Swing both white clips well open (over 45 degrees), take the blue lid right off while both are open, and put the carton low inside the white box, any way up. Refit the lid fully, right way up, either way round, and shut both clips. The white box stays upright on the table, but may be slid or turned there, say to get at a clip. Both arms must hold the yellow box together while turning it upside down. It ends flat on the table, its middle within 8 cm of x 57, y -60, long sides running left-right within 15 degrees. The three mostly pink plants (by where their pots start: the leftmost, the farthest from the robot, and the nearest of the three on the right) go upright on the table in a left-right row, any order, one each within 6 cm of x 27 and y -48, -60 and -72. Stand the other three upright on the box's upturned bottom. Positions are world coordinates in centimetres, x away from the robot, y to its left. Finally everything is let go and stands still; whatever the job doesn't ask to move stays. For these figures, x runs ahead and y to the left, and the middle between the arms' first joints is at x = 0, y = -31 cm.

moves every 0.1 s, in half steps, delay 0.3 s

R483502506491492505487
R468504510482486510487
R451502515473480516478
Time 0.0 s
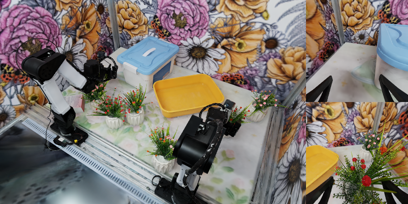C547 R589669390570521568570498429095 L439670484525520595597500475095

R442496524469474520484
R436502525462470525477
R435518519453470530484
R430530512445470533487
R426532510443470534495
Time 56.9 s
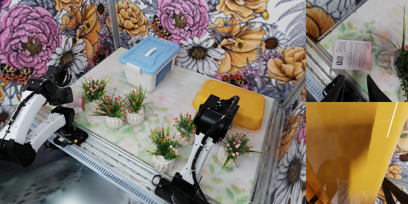C547 R594687414546536581518407532094 L394676420489583554597497524045

R493522489482494510500
R486516472482496510500
R480514457480496509500
R470514439478498511500
R462522428476498513500
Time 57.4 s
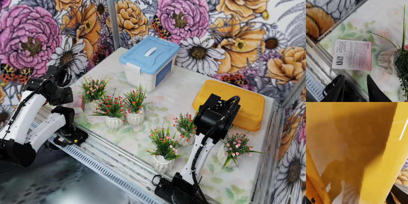C547 R594690414543543580520410537094 L394676420489583554597497524045

R460524428474498514500
R461522430473496516500
R471492447473496516500
R479464461471496516500
R478452467473500522500
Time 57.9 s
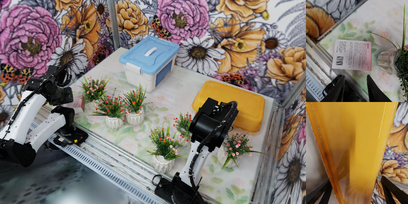C547 R590686405543546578522411541094 L394676420489583554597497524045

R477454464472504528500
R457494435473516547488
R440530409475528565488
R426552384479544580480
R419558371483554589486
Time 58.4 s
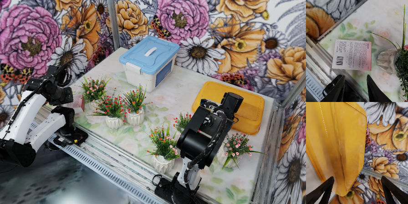C547 R590667404542547577525412541089 L394676420489583554597497524045

R415566363487562593479
R411570358489568593486
R409570358493570592485
R409568356495574590492
R410566354500576587495
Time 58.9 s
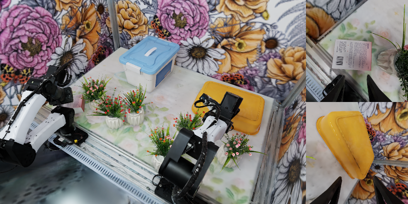C547 R580664387541559569566428522056 L394676420489583554597497524045

R410564354502576585500
R409564356507576582500
R409564358509574578500
R418568369508566572500
R424570380505558565500
